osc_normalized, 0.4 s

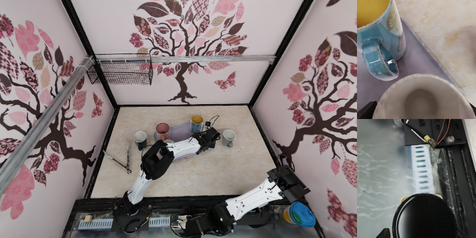R -80 59 72, 5 62 -78, 100 -6 1, 68. L 365 -108 84, 68 -20 -71, -30 -95 -2, 93. Camera -138 75 877, 64 -2 -76, -3 -100 0

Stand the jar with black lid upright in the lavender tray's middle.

[0.015, 0.041, -0.124, -0.034, -0.020, -0.003, -0.45, -0.097, 0.172, 0.370, 0.014, 0.004, 0.068, -1.00]
